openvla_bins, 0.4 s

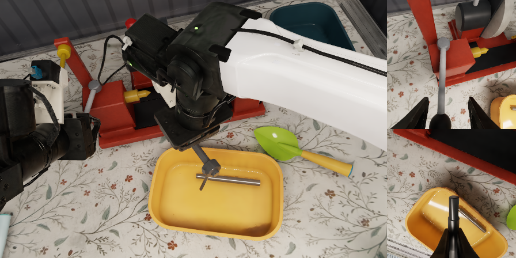R -7 12 530, -9 39 91, 84 -46 28, 12. L -200 -8 543, 14 -29 95, 99 -1 -15, 53. Camera 625, -8 -47 -88

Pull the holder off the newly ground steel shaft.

124 125 128 124 128 186 0 136 137 97 144 136 135 151
